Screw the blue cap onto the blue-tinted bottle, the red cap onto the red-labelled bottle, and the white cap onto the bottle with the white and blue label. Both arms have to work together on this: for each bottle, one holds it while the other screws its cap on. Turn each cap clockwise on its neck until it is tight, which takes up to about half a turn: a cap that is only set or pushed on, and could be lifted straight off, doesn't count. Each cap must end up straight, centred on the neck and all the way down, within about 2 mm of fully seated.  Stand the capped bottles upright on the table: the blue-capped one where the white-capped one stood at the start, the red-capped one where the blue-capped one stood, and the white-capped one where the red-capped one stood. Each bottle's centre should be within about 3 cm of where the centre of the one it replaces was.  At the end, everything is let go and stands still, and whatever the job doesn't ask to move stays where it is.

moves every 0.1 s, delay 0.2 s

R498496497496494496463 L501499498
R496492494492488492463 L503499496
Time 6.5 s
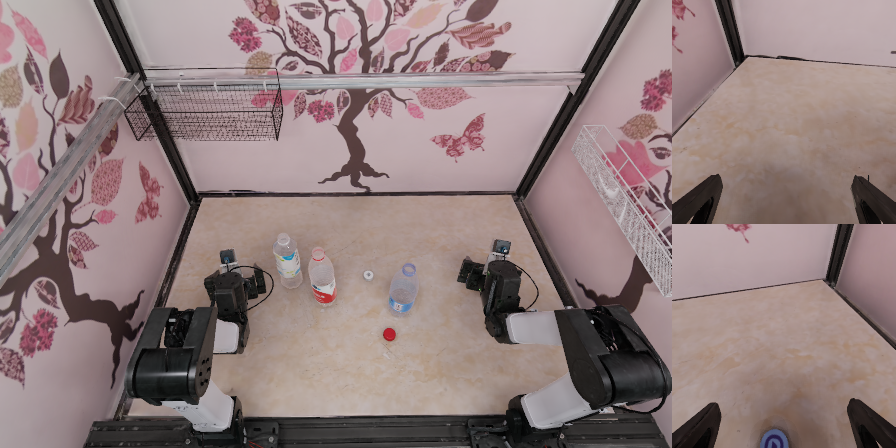C549 R600696384523537590597501474094 L432699383478535591597503522093

R493487492490483489480 L505498493500499500500
R492483492489480487500 L507496491
R490485492488478485500 L507493489501497500500
R489489490486477484500 L506493488501496500500
R489491488486477484500 L506494486500495500500
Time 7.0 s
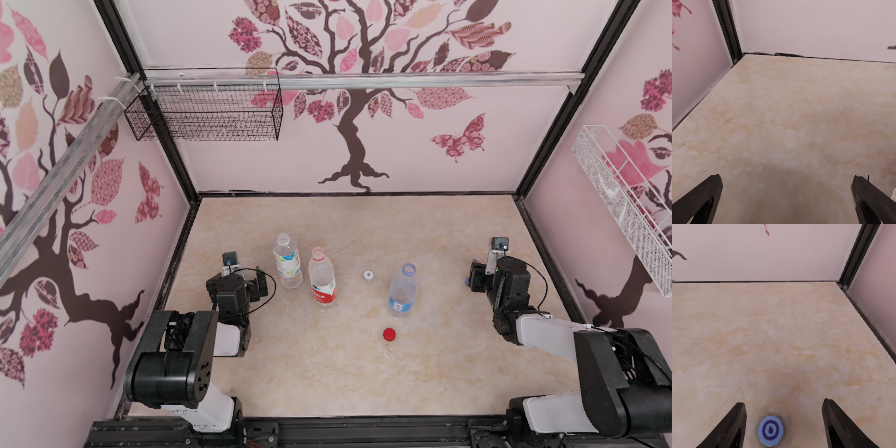C549 R598692382514543589599491489057 L434699381479535591598504521093

R488492487487476484500 L507495485500495500500
R488491485488476484500 L507495483500495500500
R489490484488475484500 L508497481499494500500
R488489484489475485500 L508497479499494500500
R488488484490475485500 L509497478499494500500
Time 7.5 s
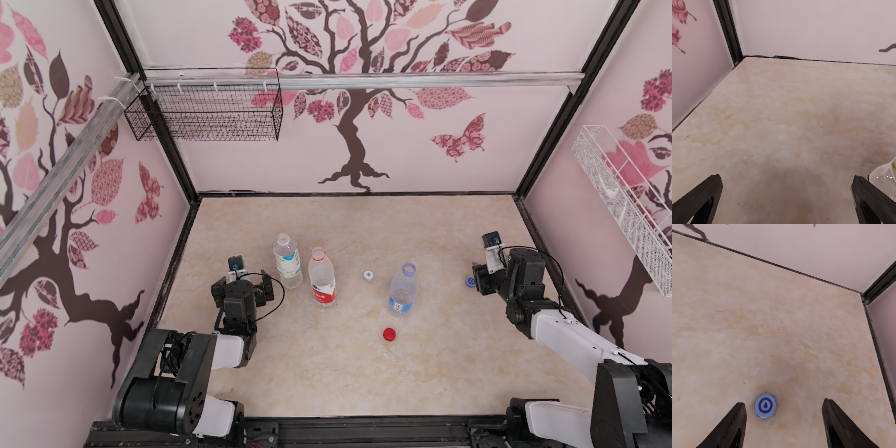C549 R596688378500554584595473517057 L438697376477534591597505523093

R487489482491474485500 L508498478499494500500
R488488480491474485500 L508500478499494500500
R488487479492474486500 L508501478499494501500
R487486478493473486500 L508501477499494501500
R486487476493473486500 L508501478499494502500
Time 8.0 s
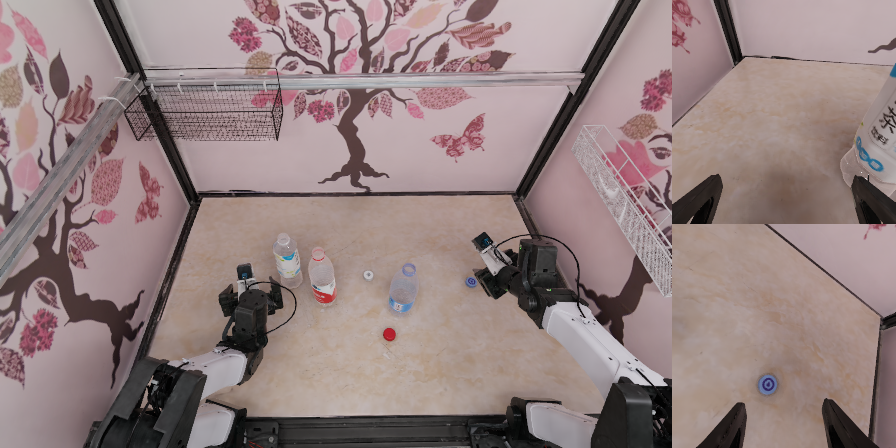C549 R593683374488564576580461546057 L445694369476533591597505523093

R486488475493473486500 L508500478499495502500
R486487474494473487500 L508502479499495502500
R486487472495473487500 L508503479499496503500
R485487470495473487500 L508504480500497503500
R485487468495472488500 L508504481500497504500
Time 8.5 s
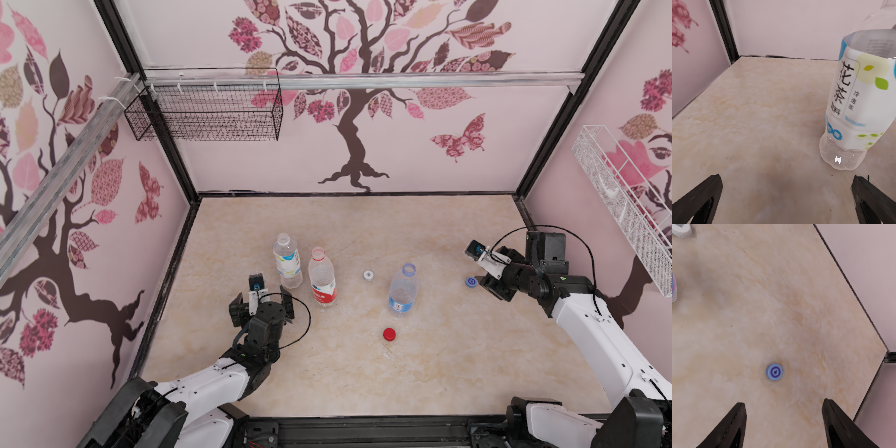C549 R589678368478573565554454570057 L453693362477532592597506522093

R483487465495472488500 L509503483501499504500
R482488463496472489500 L511502484502500504500
R479489457496471489500 L512503486503501504500
R478489454496471490500 L513503488504501504500
R477490451496472490500 L513501491505501504500
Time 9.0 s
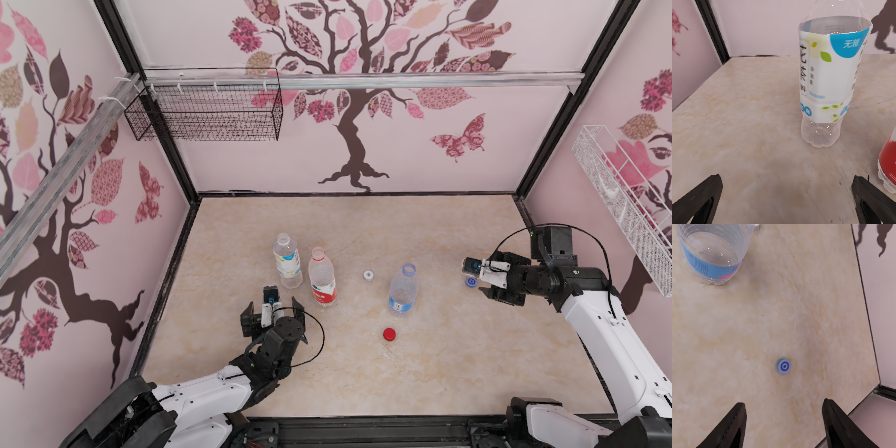C549 R584674359472579554523451584057 L460695355481531593598511517093

R476491449497473491500 L514497493506501502500
R482494458497479493500 L509494496506499500500
R482497459496480492500 L511492497507499499500
R481499460496480490500 L514492497508499499500
R476503460496477488500 L520490497509500498500
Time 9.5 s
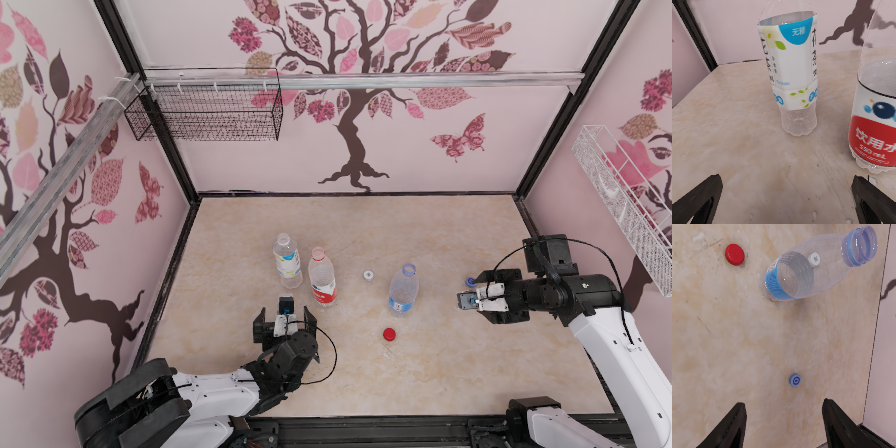C549 R575670344465583543489451586057 L467697352486527595598516510093

R477505463497478487500 L521487499510499497500
R478510472497479485500 L521482501511498496500
R477514479497481484500 L523479503511498494500
R476521490496483483500 L523478504512498494500
R476526499496485482500 L522478504511497494500
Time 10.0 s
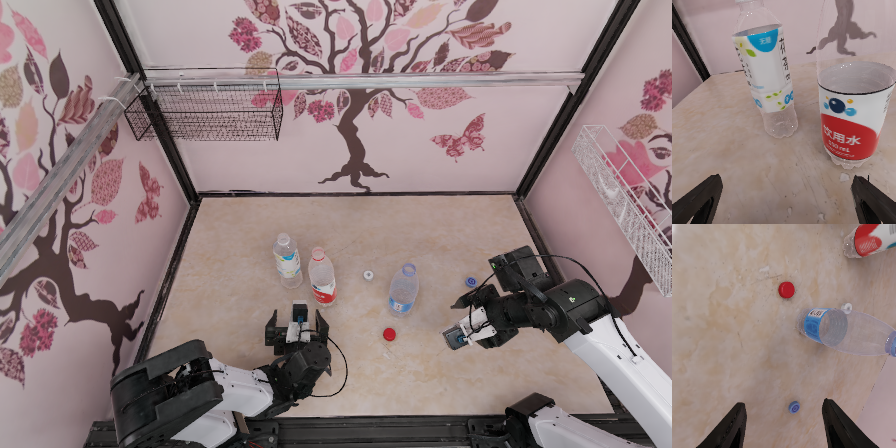C549 R563672332465589530455456578057 L476696350489521597598516507093

R484518505497491487500 L515482503509497495500
R484516511499492489500 L513481503508497495500
R482515515500492490500 L511484503507497495500
R477519516499489490500 L512486503507497497500
R476525517497488489500 L512487502506498497500
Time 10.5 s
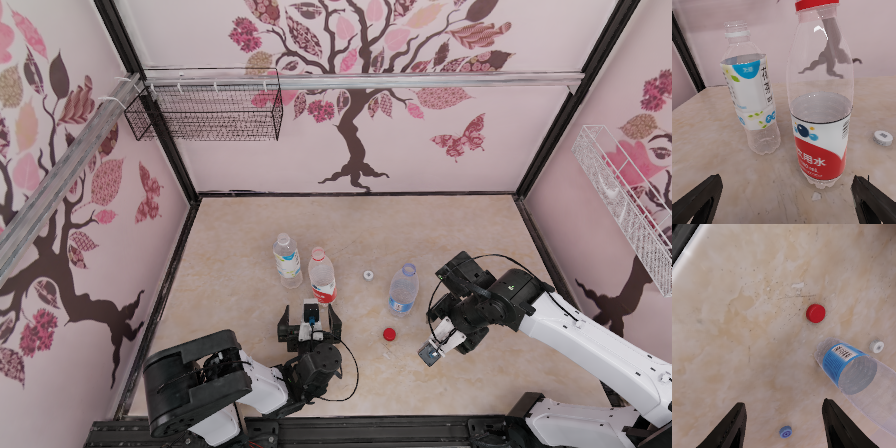C549 R553683331479596517434473570057 L483692351490512599599510508093

R476525518496488490500 L511487502506498497500
R475525518496488490500 L511486502506498496500
R482517513497490492500 L509489502505498497500
R484518511497490493500 L508490502504498497500
R486518510497490493500 L507490501504498497500
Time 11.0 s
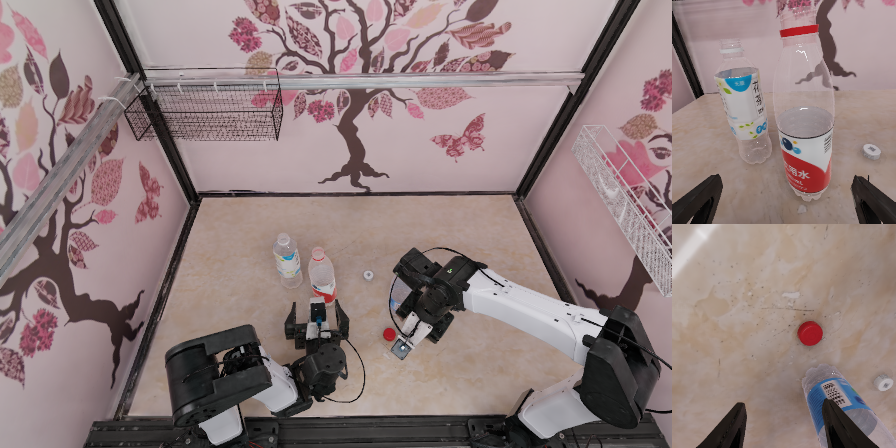C549 R543695339490599509423487562057 L487689352490506599599507509093

R485521510496490493500 L508491501504498498500
R488520507495491493500 L507493501503498499500
R493512503496493494500 L505494501502498499500
R495509501497494495500 L505494501502499498500
R497508499497495496500 L505495501
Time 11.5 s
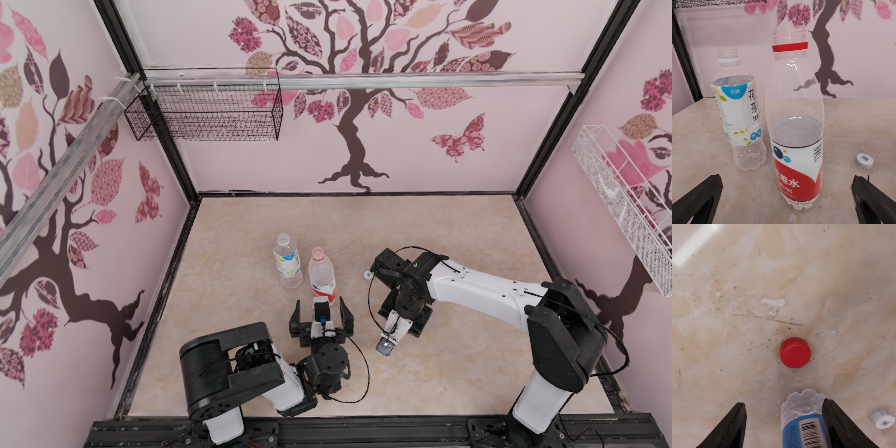C549 R536704344496600504417495555057 L489687353489503599599504511093

R499510498497496496500 L505496500502499499500
R500510498497496496500 L505497500
R499508498497497496500 L505497500
R499508498497497496500 L505496501
R499508498497497496500 L505496501502499499500
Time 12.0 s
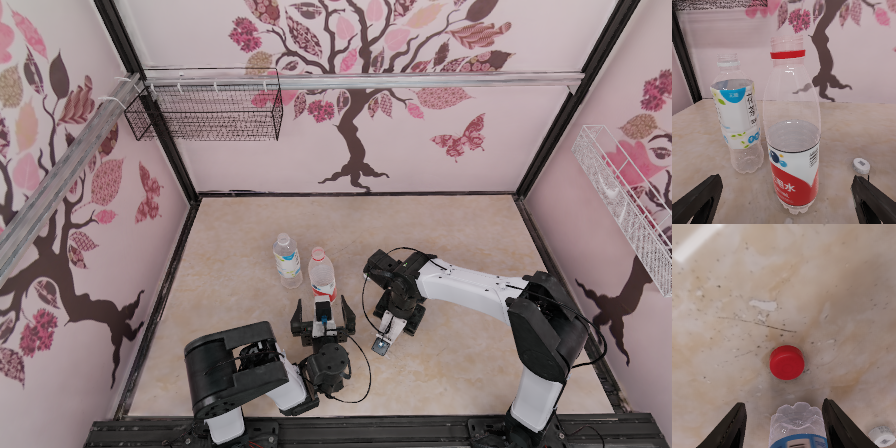C549 R534708346498600502415497552057 L490686353489502599599503511093

R500507497498497496500 L505497500
R501504497498497497500 L504498500
R502501496498497497500 L503497500
R503500496498498497500 L503497500
R504500495497498497500 L502498500
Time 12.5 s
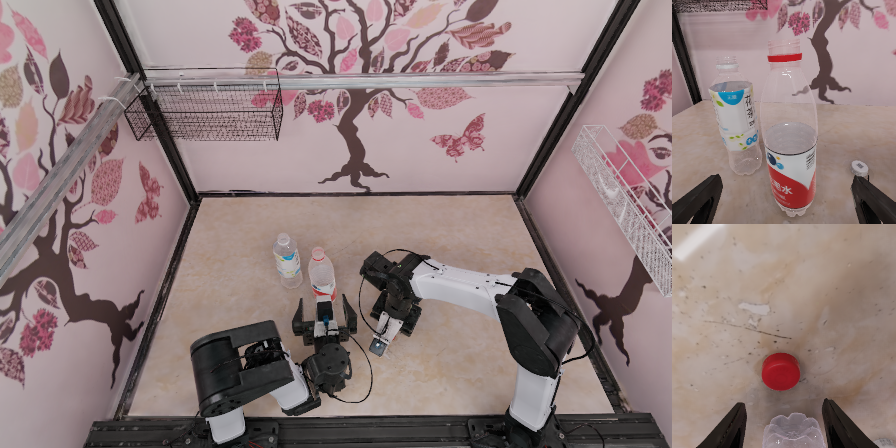C549 R533711346498600502414498551057 L491685353489500599599502511093

R504501495497498497500 L502499500
R504501495497498497500
R504501495498499497500
R503500496
R502499497
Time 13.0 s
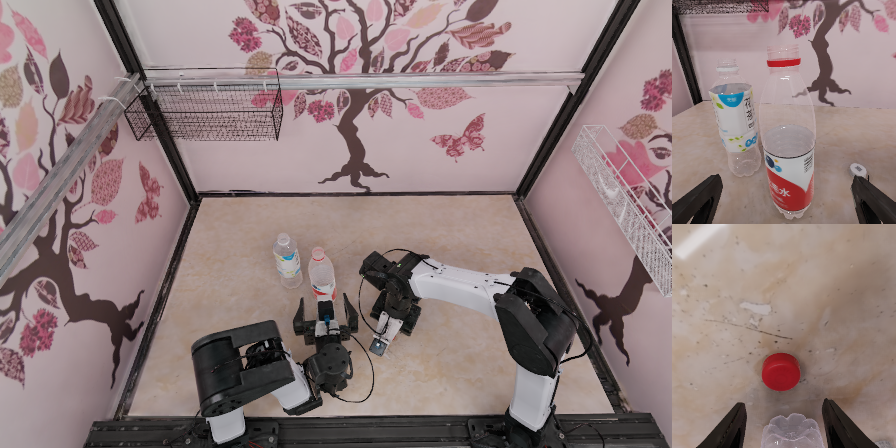C549 R533711346500600501413499550057 L491684353488500599599501512093

hold
hold
hold
hold
hold
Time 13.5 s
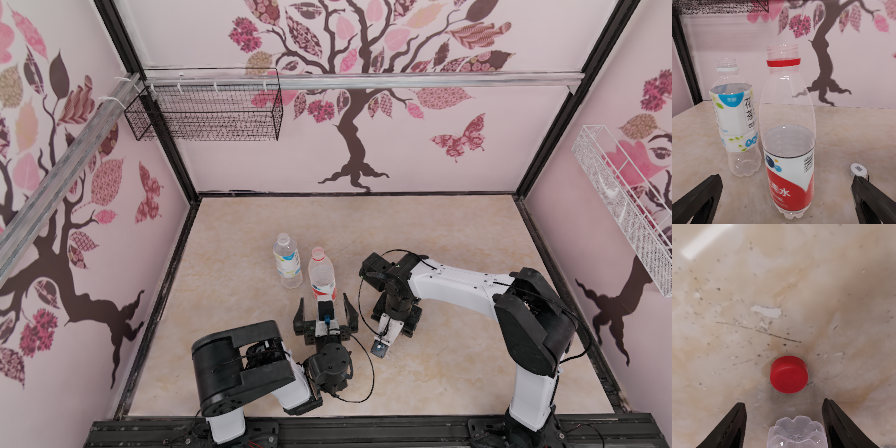C549 R534711345501600500413502549057 L491684353488500599599501512093

R497503499 L500505507
R496506498 L500509515
R495509497 L500512524
R496513498 L499511530
R498512499 L500505522
R500513499 L501501520501503498500
R501513499 L501499519501503498500
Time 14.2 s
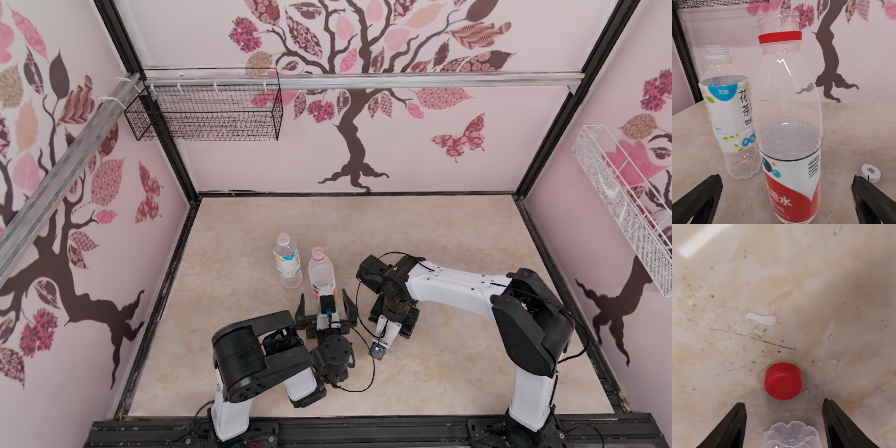C549 R532712345501600500412501548057 L491689359485501599599504515093

R502513498 L500499521501502498500
R502512498 L500501517
R501511498 L500500514
R501510498 L500500512
R502510498 L499499512
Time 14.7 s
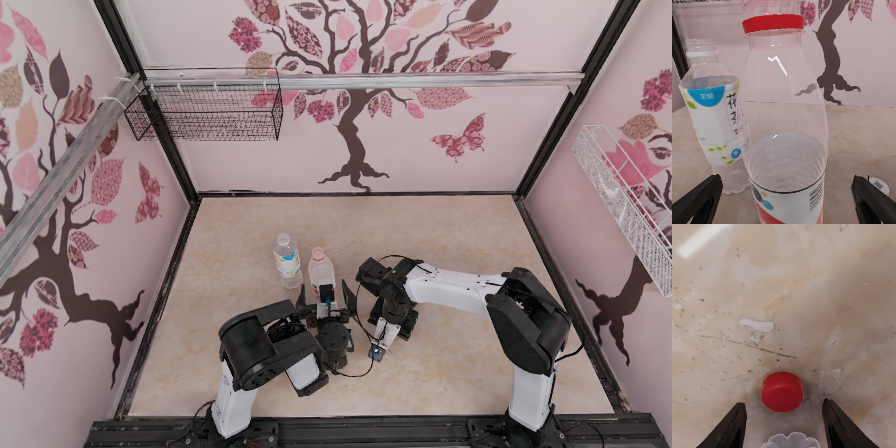C549 R532714345501600500412501548057 L491690366486501599599502514093

R502510498 L499500512
R502510498 L498500512
R502510498 L498501512
R503509498 L499501509
R503507498 L499500506
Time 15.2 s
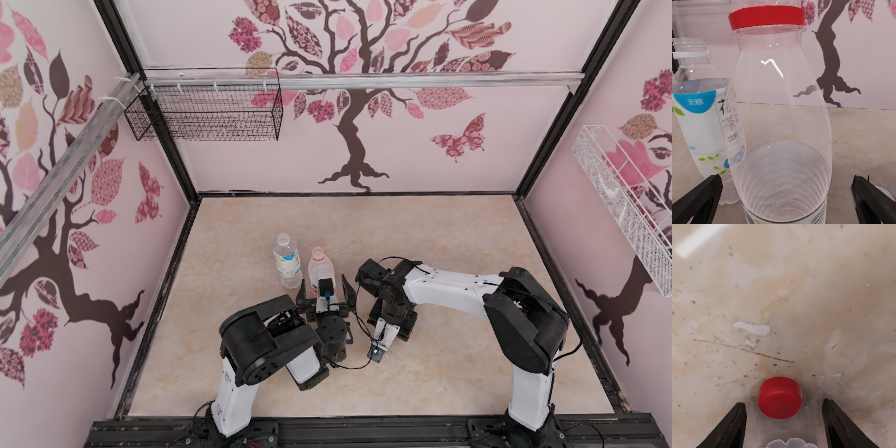C549 R532716345501600501412500548057 L491690370487500599599502513093

R503507498 L500500504
R503507497 L499500503
R503506498 L498500503
R502505498 L498500503
R500503500 L498500503
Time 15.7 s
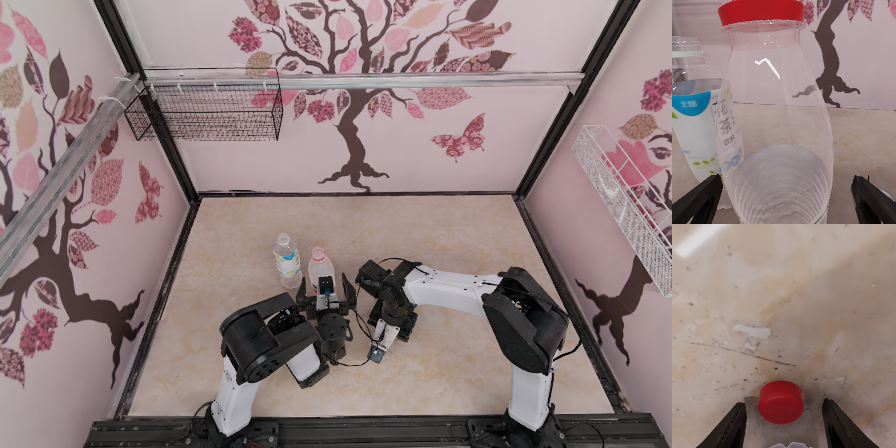C549 R532717345501600500412501548057 L491690371487500599599502513093

hold
hold
hold
hold
hold
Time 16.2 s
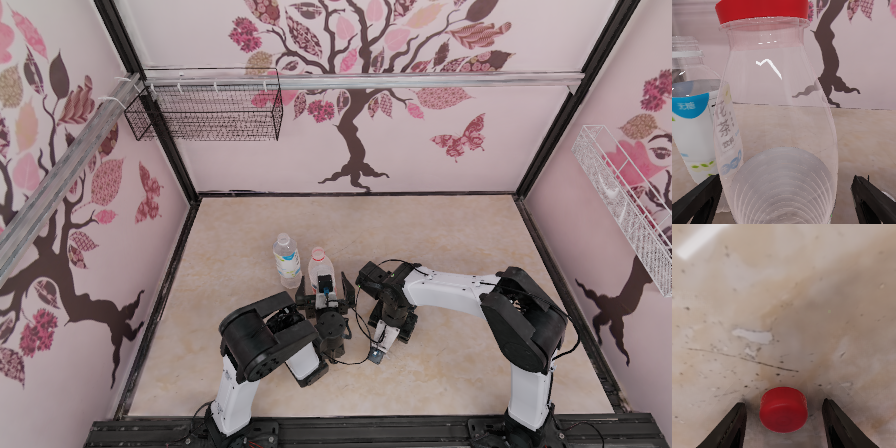C549 R532718344501600500413501549057 L491690372488500599599502512093

R501500499499500500460 L499500499500500500460
R501500499499500500460 L500500499500500500460
R501500499499500500462 L500500499500500500460
R501500499499500500470 L499500499500500500460
R501500499499500500470 L500500499500500500460
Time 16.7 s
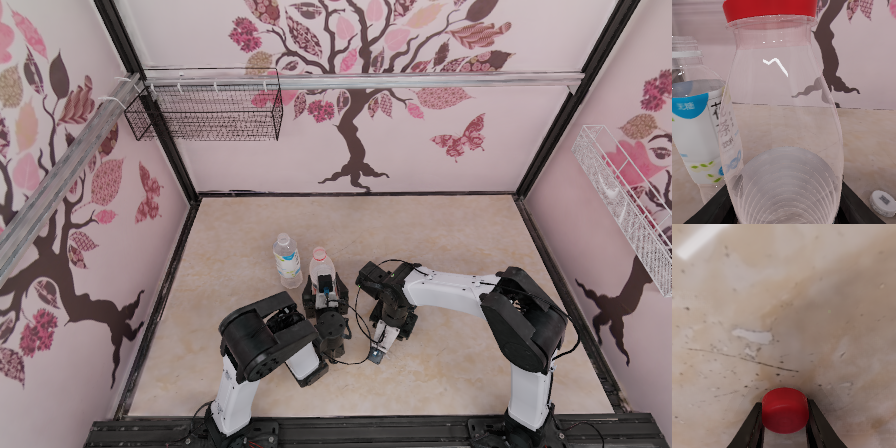C549 R532718344501600500413501549031 L491690372488500599599502512060

R501500499499500500470 L500500499500500500460
R500490499 L500490499
R500480499 L500481499
R499462499501499502490 L502464500501503503490
R496446501504498505490 L505452500501505506490
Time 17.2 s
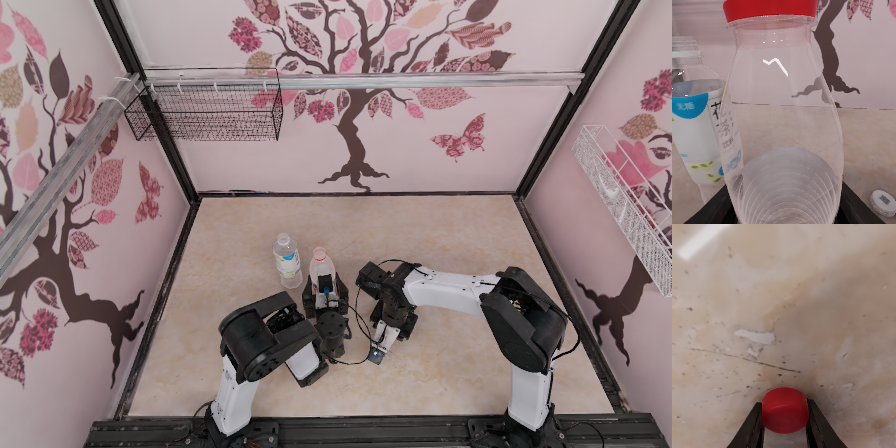C549 R533718344502600499413502549031 L491690372488501599599502512060

R494437501507497508490 L509458500501508511490
R495434500509496510490 L512470501500510514490
R496439499510495510490 L514481503500511517490
R496443498510494511490 L515483503501512517490
R494443498511493512490 L516478502503512515490
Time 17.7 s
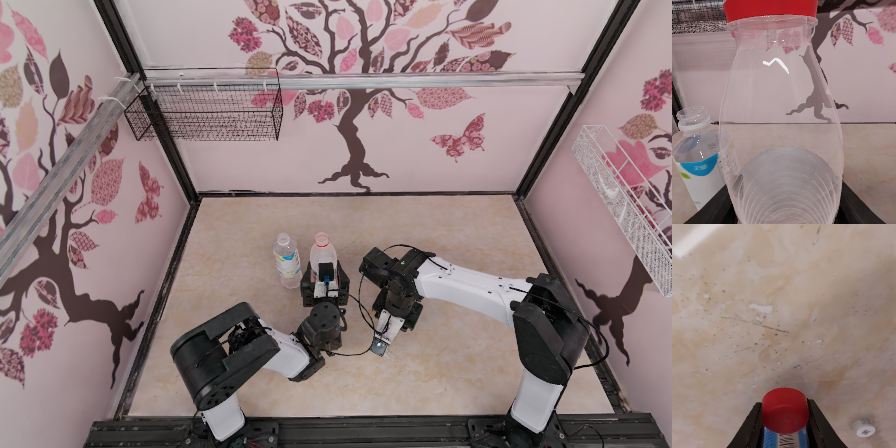C549 R532701345497600504413495548031 L492675371495497600600508505060

R493442499512493512490 L516475501504512514490
R492440499513494513490 L516472502505512513490
R492440500513494514490 L516469503505512513490
R493441500513495514490 L516467503506512512490
R494433500515496516490 L518458503507514514490
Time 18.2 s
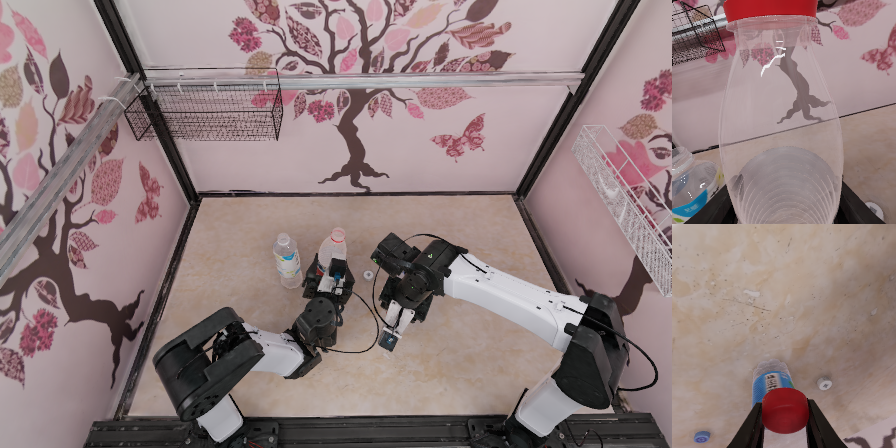C549 R531683344484598515412479542031 L496670372509495599596527493060

R494425500516497518490 L519451504507516516490
R494418501518497520490 L516449504507517518490
R494415501518498521490 L513452504506518520490
R494423502516498519490 L510467502504517520490
R494431503514499516490 L509479501502516520490
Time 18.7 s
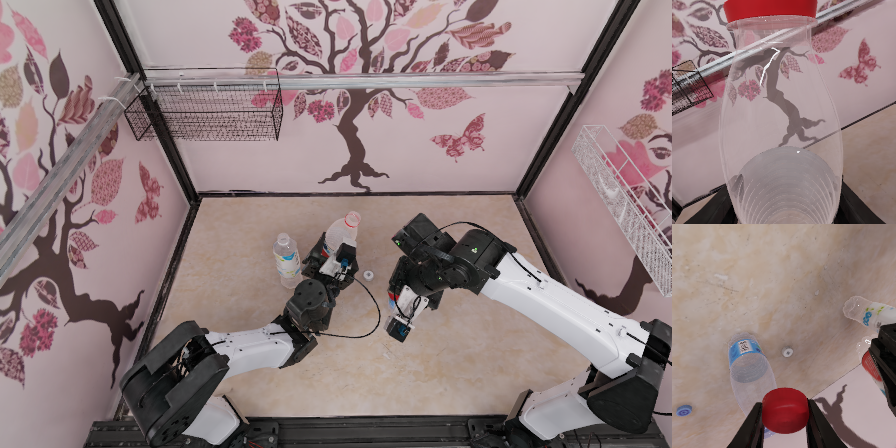C549 R530661344468590530416458535031 L500654374525489596588543482060

R495439504513499514490 L508485499501516518490
R495441506514498513490 L507485498502515516490
R495441508514497513490 L505481497503515514490
R494440509515496513490 L504479496504514513490
R490444513515495512490 L503479496505514513490
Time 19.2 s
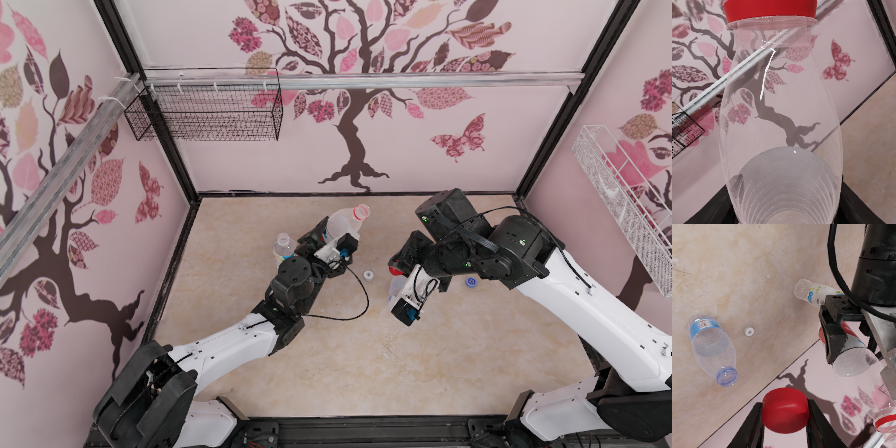C549 R528639346454578542424441527031 L501648376542495591572562470060

R488453516513494509490 L503480495505513511490
R488460517512494508490 L503481495505512510490
R489464514512494507490 L503482494505511508490
R493469509510495506490 L502482494505509505490
R492473509510496506490 L501481494505508504490
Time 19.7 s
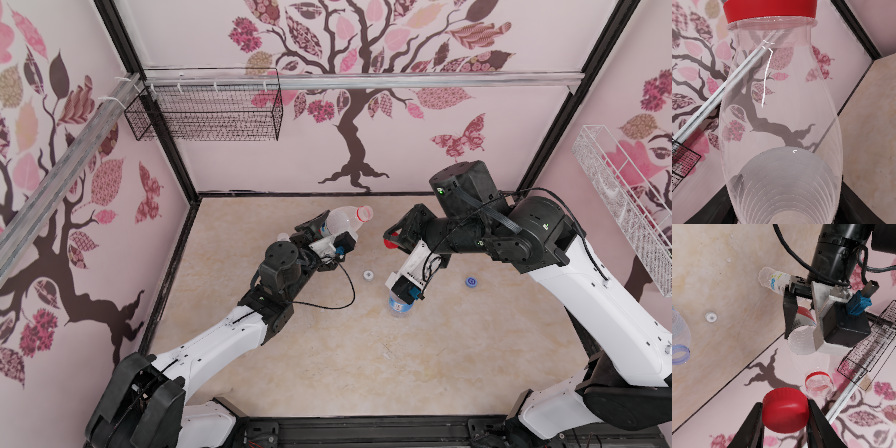C549 R524625350444568547429431515031 L500646377554500584557573463060

R491477510509497506490 L501479494505507504490
R491481511508498505490 L500477495506507504490
R490480512508498506490 L500477495506507503490
R491478512509498507490 L499479495506506503490
R491477511509498507490 L500480495505506503490
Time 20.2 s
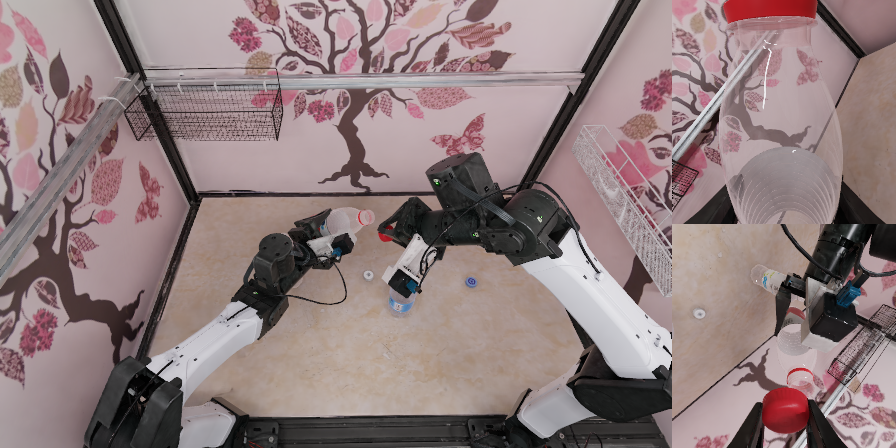C549 R522623352442567547428431510031 L500645377561503580548578460060

R491476511509498507490 L500479495505506503490
R492477509508499507490 L500479495505505501490
R494477508508499507490 L500481495504503500490
R497477506508500507490 L500483494504502499490
R498477505508500506490 L500482495503501498490
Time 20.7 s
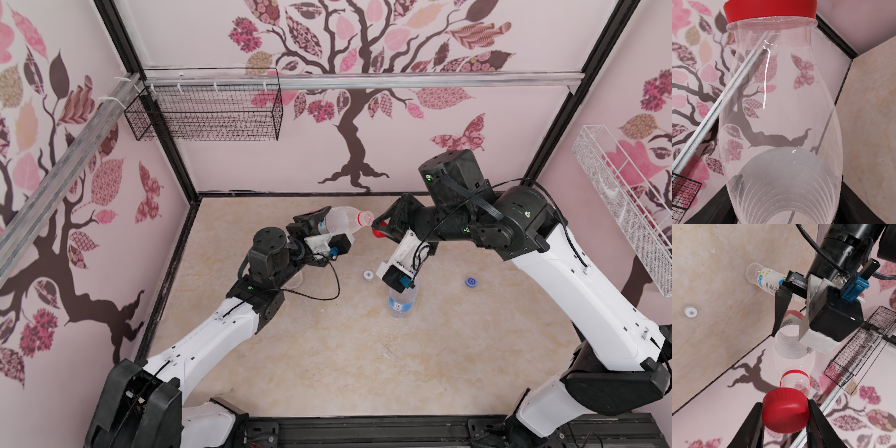C549 R519623355441566547429431508031 L500644377565505576542581460060

R498477505508500506490 L499481495504501498490
R498478504507500506490 L499483496503501498490
R499480504507500506490 L500488498
R500485503505500504490 L500496500
R501490501503500503490 L499502501
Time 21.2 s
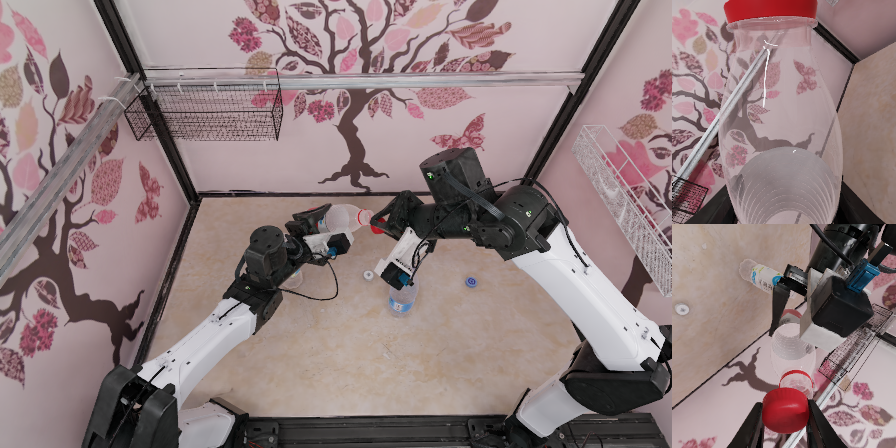C549 R518621356439563549430428506031 L500640376566502575542582462060

R502493498 L499503501
R502495497 L500502501
R502496497 L500502501
R501499498
hold
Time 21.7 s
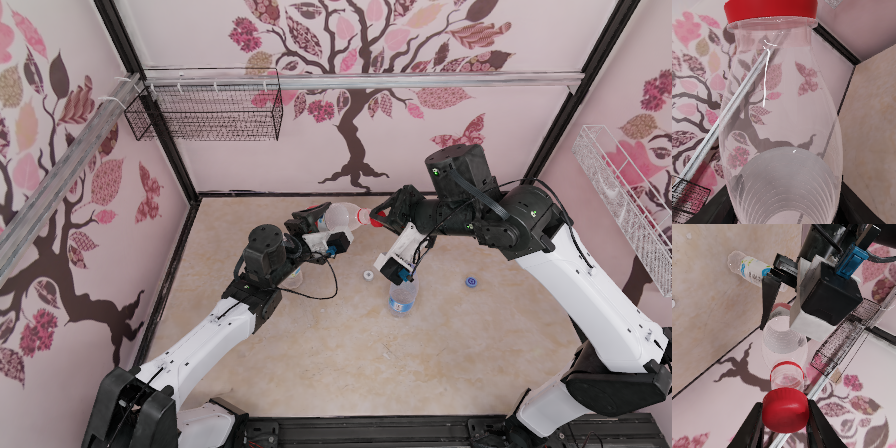C549 R518618357438559551433426503031 L500639376566501575542582462060

R500502500
R500502500
R500502500
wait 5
R498503504498500497506
R496504507496500496500
R493507510496500496500
R492517509496500496500
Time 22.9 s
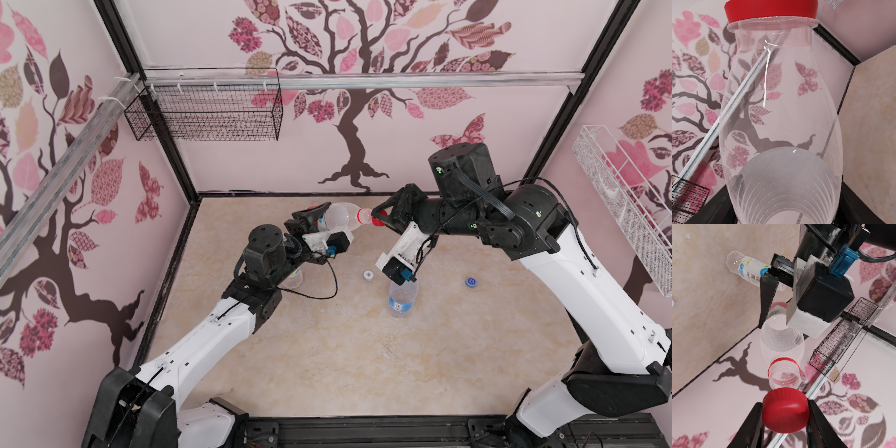C549 R519616356437558551433426503032 L500639376566502575542582461060

R493520506496500496500
R493517506497500497500
R492515506498499498500
R491516507498500498500
R490516508
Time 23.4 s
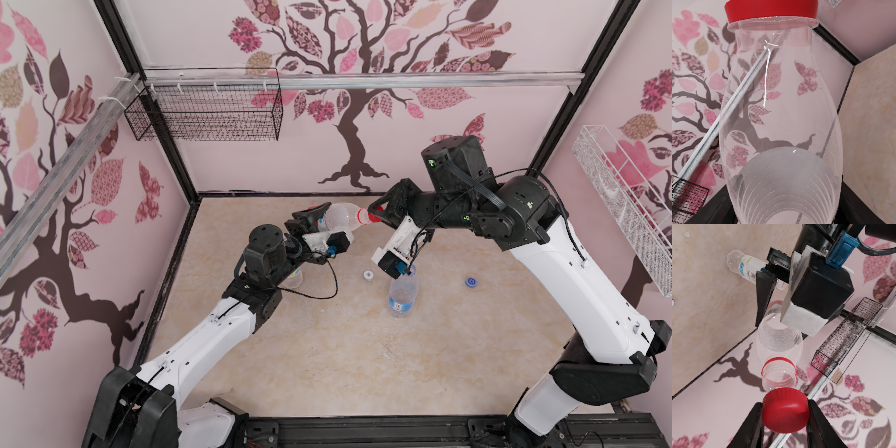C549 R517617358438560550432427504032 L500639376566502575542582461060

R489515509
R487516510
R485519511
R484520512
R484520513
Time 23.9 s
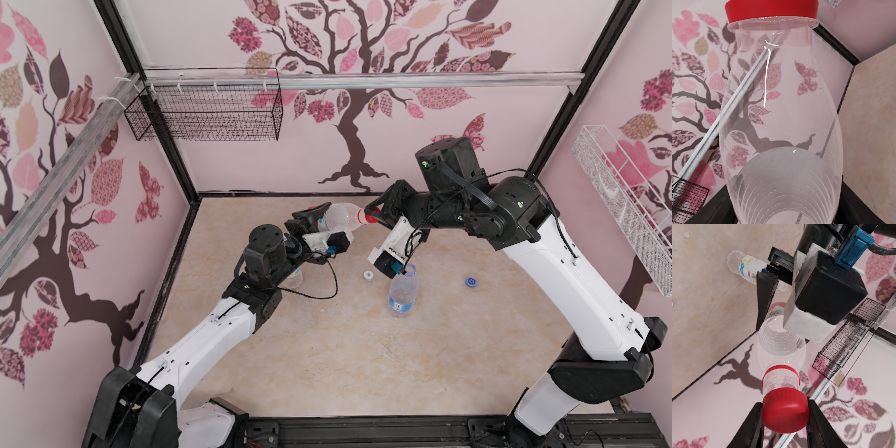C549 R516619360438561550432427505032 L500639376566502575542582461060

R487515511
R490512509498502500500
R491512507493506504500 L502499498
R492512507487511508500 L502499498
R492512507483515511500 L502499498
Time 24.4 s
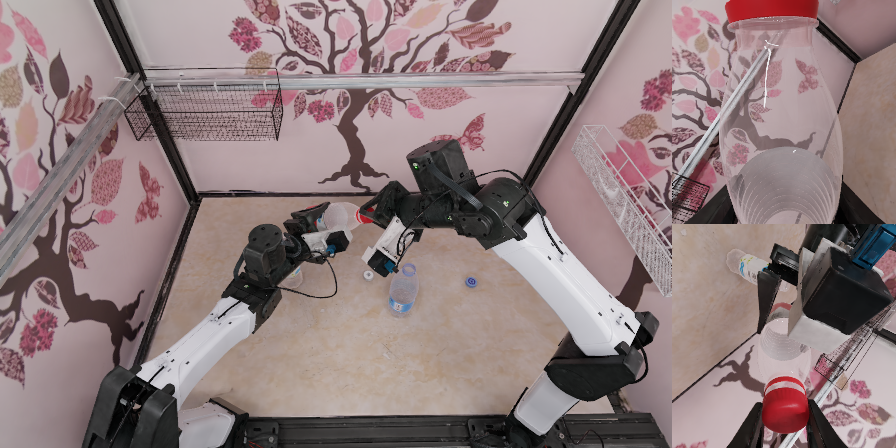C549 R514622362439561550432427506032 L499640376565502576542582461060

R491512506481517513500 L501499498
R491512505480518514500
R491512506479519515500
R492512506479519515500
R492512506479520515500
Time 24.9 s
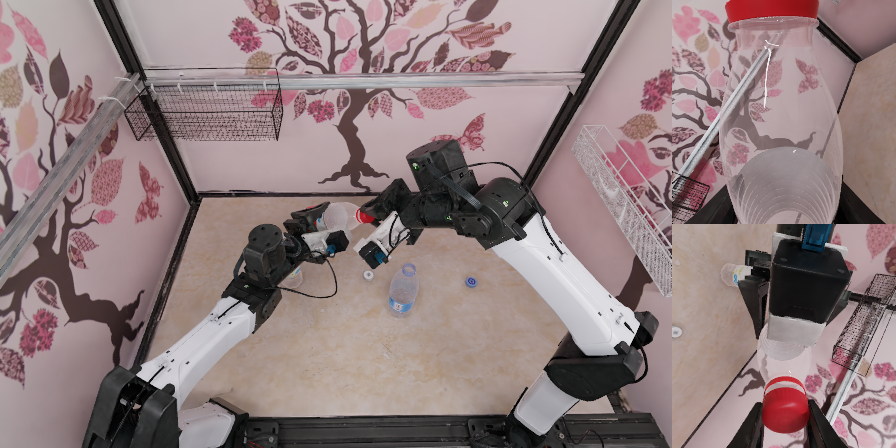C549 R514622362439561550445422529032 L499640376565502576542582461060

R491511505479519515500
R492511505479520515500
R492511506479520515500 L501499499
R492511506479520515500
R492511506479520515500
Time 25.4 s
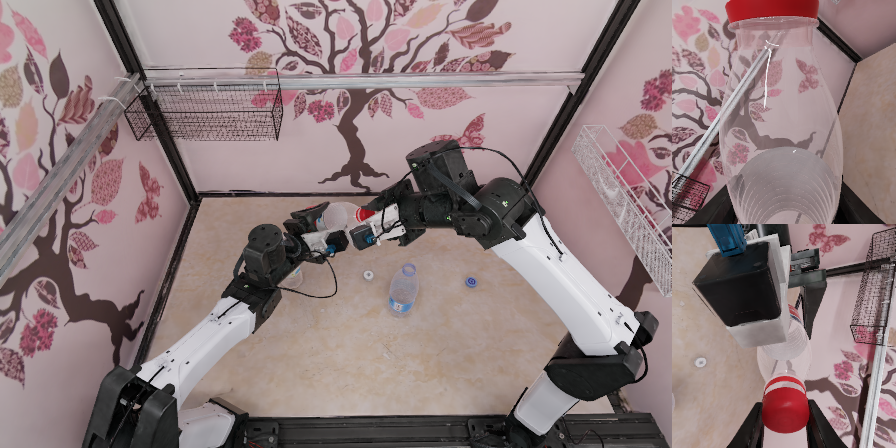C549 R514622363439562550467423554032 L499640376565502576542582461060

R492511506479520515500 L501499499
R492511506479520515500
R492511506479520515500
R492511506479520515500
R493511506479520515500
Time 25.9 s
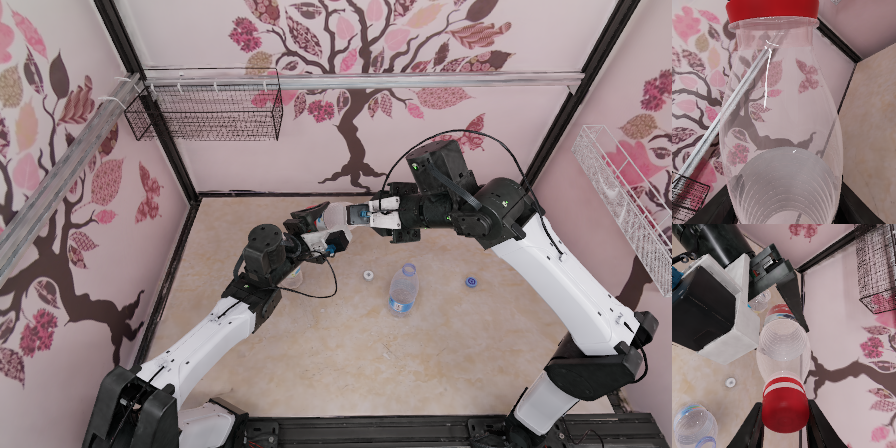C549 R515622363439562550498436577032 L499639376565502576542582461060

R493511506480520515500
R493510506480520515500
R494509506480520515500
R494509505480520515500
R494508505480520515500
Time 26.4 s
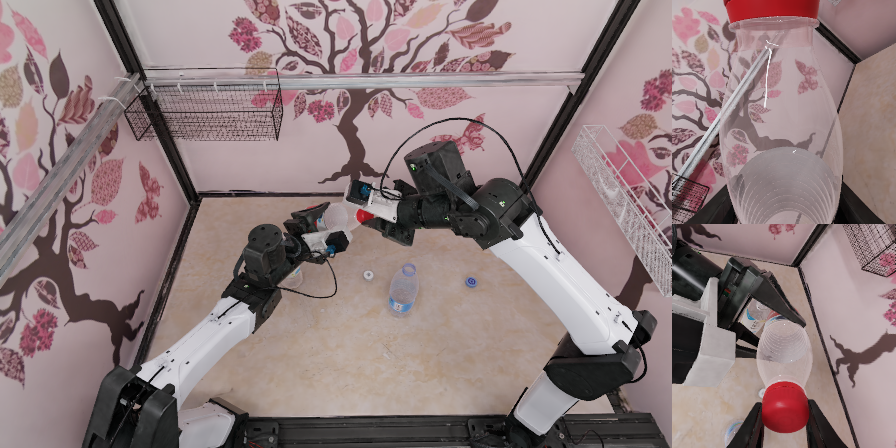C549 R514623363439562549526458587032 L499639376566502576542582461060

R494509505480521515500
R494508505480520515500
R494508505480520514500
R494508504480520514500
R494508504480520515500
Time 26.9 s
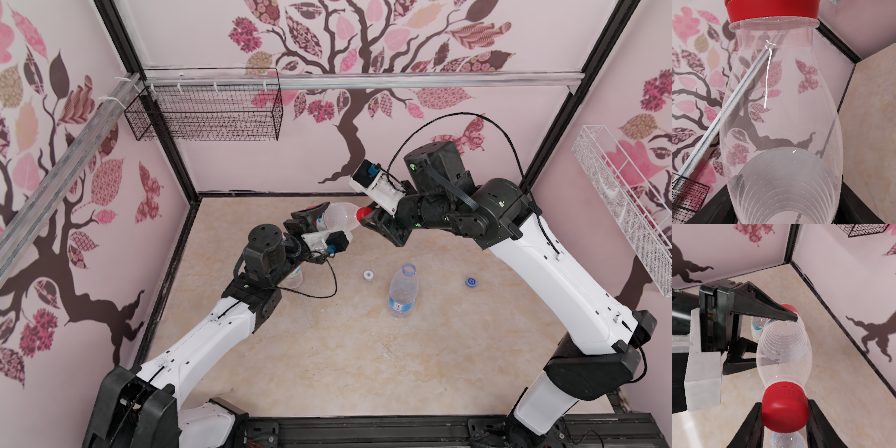C549 R514624363439562549549482585032 L499640376565502576542582461060

R494508504480520515500
R494508504480520515500
R494508504480520514500
R493508504480520514500
R494507504481520514500
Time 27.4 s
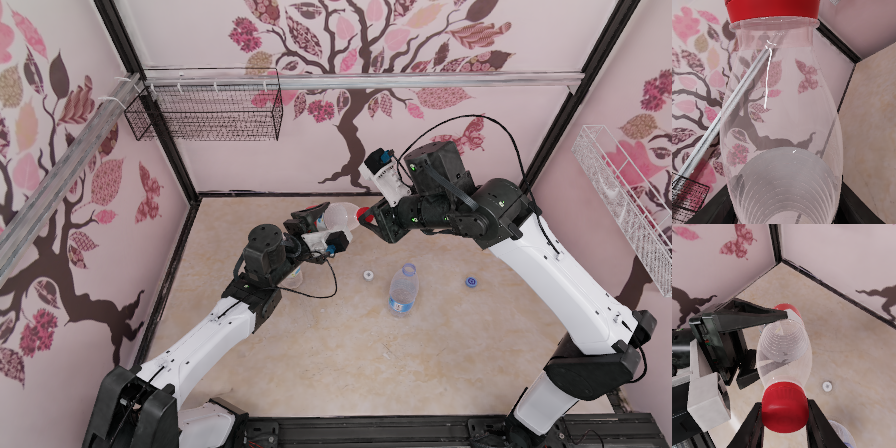C549 R514624362438562548570514570032 L499640376565502576542582461060

R494507504481520514500
R497504502483518513500
R500501499485516511500
R500501499475526519500
R500501499464536528500
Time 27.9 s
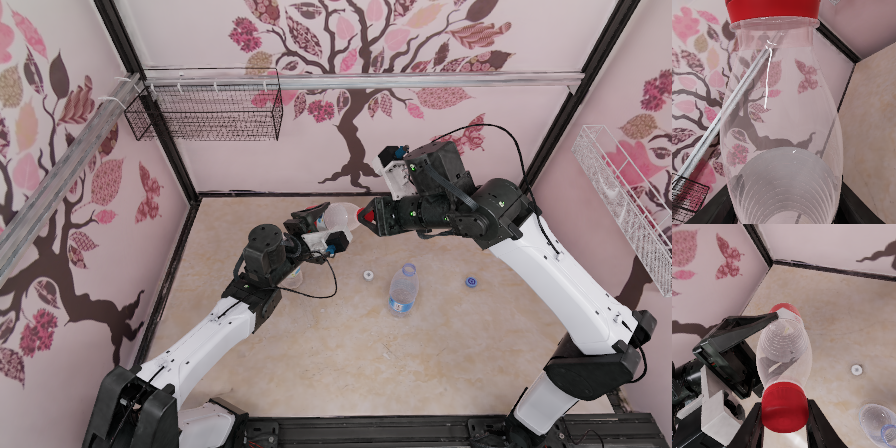C549 R514624362438562548578540548032 L499640376565502576542582461060

R500501500454546535500
R500500501448552540500 L499498500
R500500502445556543500 L498497501
R498500504443559546506 L496497503502497499490
R501496500456546536500 L495497503502497499490
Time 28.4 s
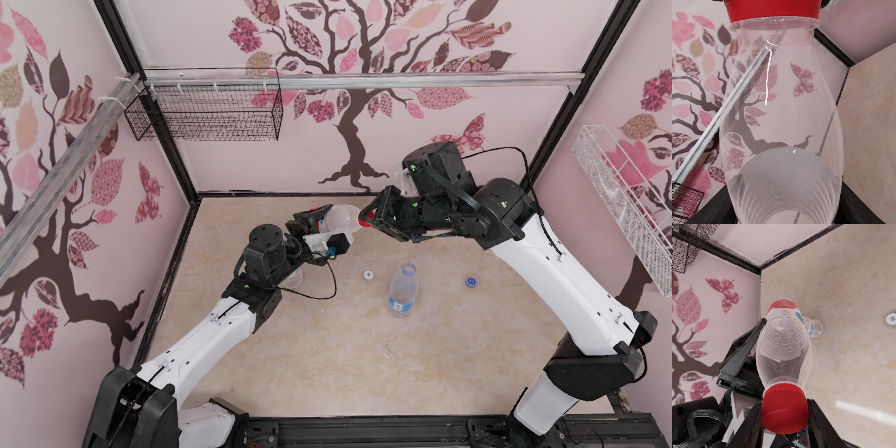C549 R515625360439563547570571495032 L501640375568503573541582459060

R506492497470533525500 L495498503501497500490
R506492498481522516500 L495498504501497500490
R506494498489514510500 L496500503500497500490
R506497499493509505500 L496504503499497501490
R505498499496507503500 L497505503
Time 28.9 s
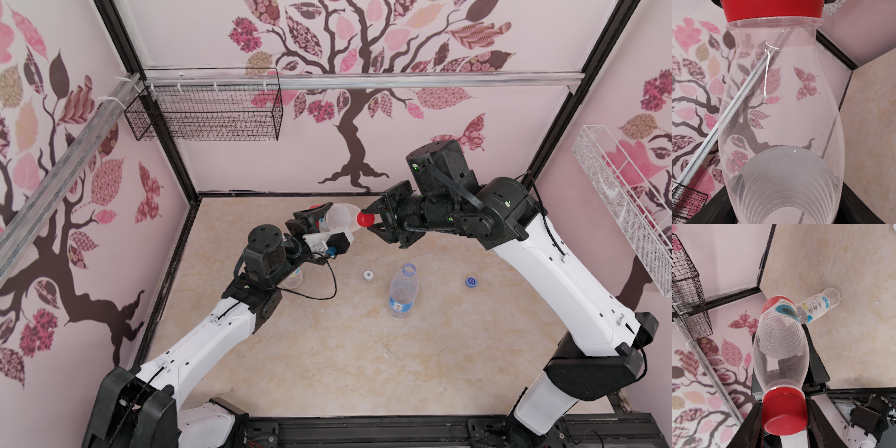C549 R514623359438563547533575443032 L501638375568500573542582461060

R505498499497505502500 L497505503
R505498499498505501500 L498506502
R505498499499504501500 L498506502
R505498499500503500500 L498506502
R505498499 L498505502
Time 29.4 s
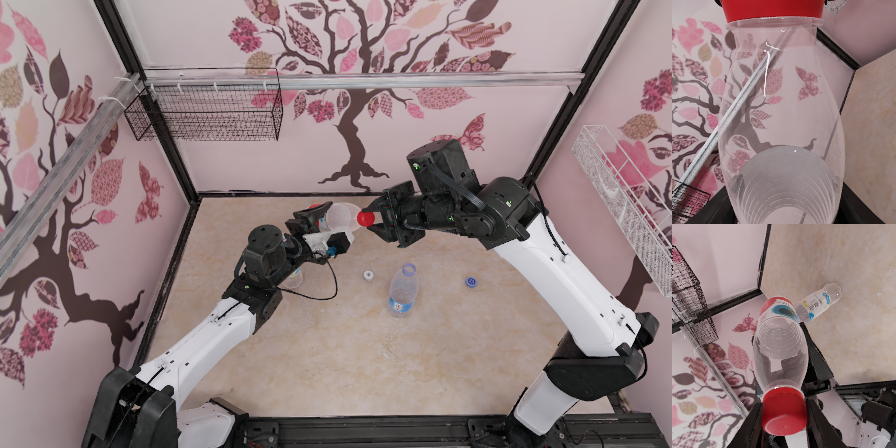C549 R514623358438562547528574438032 L501638375567500574542582462060

R504498499 L498505502
R504498499 L498505502
R504499499 L498505502
R504499499 L498505502
R504499500 L498505502
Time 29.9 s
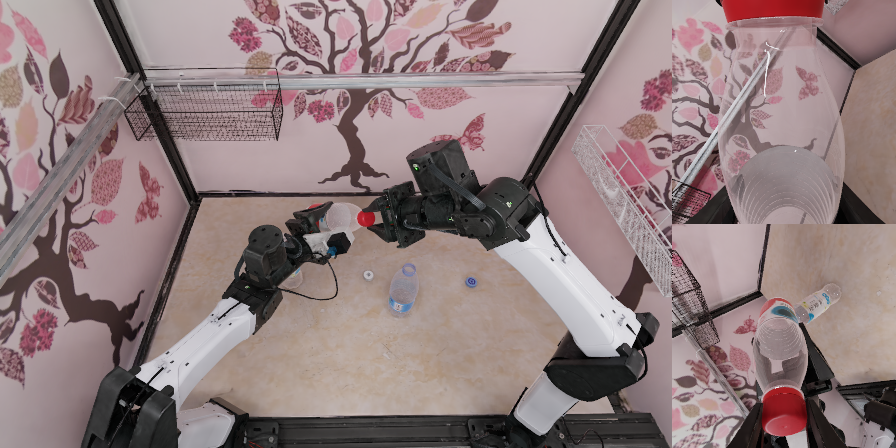C549 R514623358438563548526573437032 L501638375567500574542582462060

R503499500 L497505503
R502499500 L497506503
R502499500 L497505503
R502499500 L498505503
R502499500 L497505502
R502499500 L498505502
R502499500 L498505502
R501498500 L498504502
R501498500 L498504502
R501498500 L498504502
R501498500 L498504502
R501498500 L498504502
L498504502
R501498500500500500525 L498504502
R501498500500500500525 L498504502
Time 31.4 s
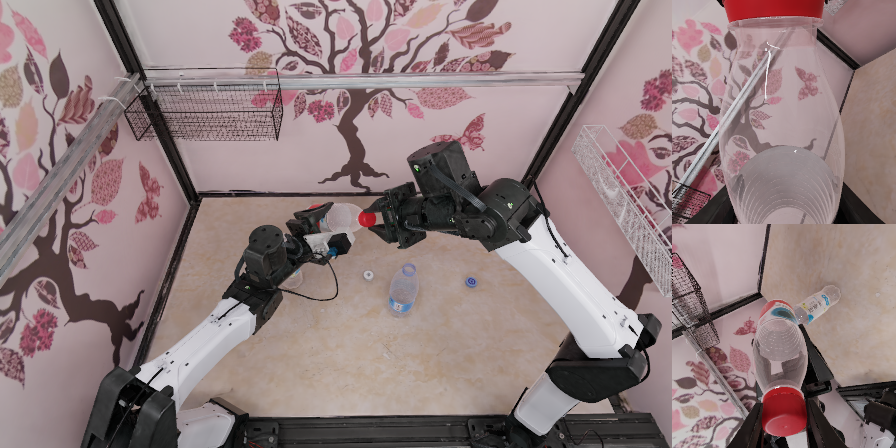C549 R515623358439563548526573437032 L501638375568500574542583462060

R497498500500499501515 L502502499
R487507503498497501500 L514496491502508498490
R483516506496496499500 L516493490503509498490
R483517506496496499500 L514492491503508498490
R490509501497497500500 L513491492503507498490
